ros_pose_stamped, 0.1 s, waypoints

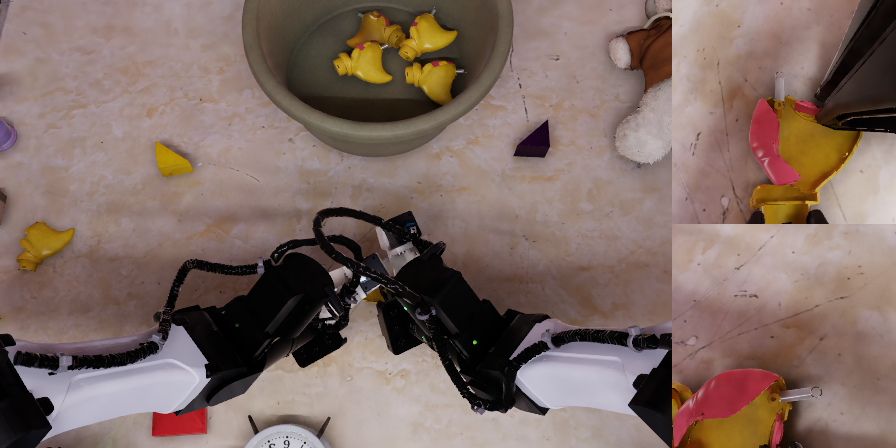R 260 -29 17, 55 43 -72, 46 -87 -17, 11. L 247 38 33, 52 -42 -75, -81 -52 -27, 22. Camera -7 -1 850, 39 4 -92, 2 -100 -4
right_pose: {position: {x: 0.2596, y: -0.0294, z: 0.0170}, orientation: {x: -0.907, y: -0.194, z: -0.337, w: 0.164}}
right_gripper: {position: 0.0109}
left_pose: {position: {x: 0.2468, y: 0.0378, z: 0.0334}, orientation: {x: 0.798, y: -0.486, z: 0.353, w: 0.047}}
left_gripper: {position: 0.0216}

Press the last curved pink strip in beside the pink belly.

right_pose: {position: {x: 0.2596, y: -0.0297, z: 0.0211}, orientation: {x: -0.905, y: -0.189, z: -0.344, w: 0.167}}
right_gripper: {position: 0.0102}
left_pose: {position: {x: 0.2480, y: 0.0398, z: 0.0325}, orientation: {x: 0.799, y: -0.484, z: 0.354, w: 0.045}}
left_gripper: {position: 0.0161}
